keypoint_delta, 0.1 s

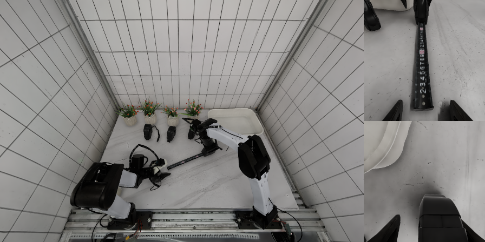R 179 749 424, 32 93 15, 39 2 -92, 70. L -87 784 292, 83 46 33, 36 1 -93, 57. Camera 796, 0 76 65, 100 0 0

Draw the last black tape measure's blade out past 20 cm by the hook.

R501498498507502487503496495 L500500504502498498495502505
